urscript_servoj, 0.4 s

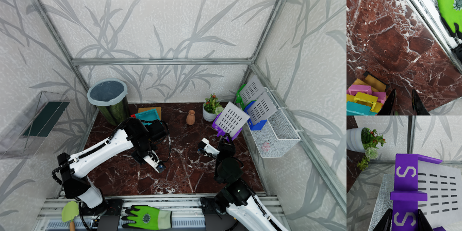R joints 38 21 24 0 56 -93, 230 -305 311, 95 -32 3, -3 1 100, 32. L joints -55 97 100 -93 0 77, 168 64 225, 1 0 -100, -75 67 0, 21. Camera -116 -58 893, 64 -1 -77, -1 -100 0
servoj([0.6559, 0.3619, 0.4261, -0.0041, 0.9800, -1.6177]) # right
rq_move(166) # right
servoj([-0.9607, 1.6855, 1.7442, -1.6183, 0.0063, 1.3411]) # left
rq_move(195) # left

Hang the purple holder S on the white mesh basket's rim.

servoj([0.5843, 0.3035, 0.5284, -0.1713, 1.1552, -1.6375]) # right
rq_move(206) # right
rq_move(192) # left
